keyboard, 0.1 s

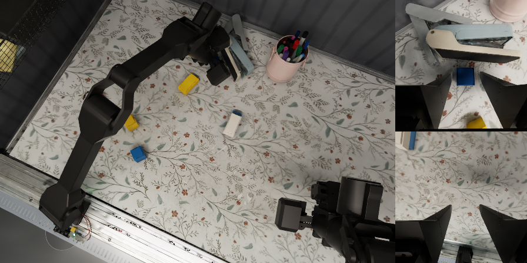R 261 611 -19, 5 97 24, 98 0 -18, 53. L 60 722 440, 44 87 24, 47 1 -88, 53. Camera 743, 0 96 27, 100 0 0

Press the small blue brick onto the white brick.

L> r1
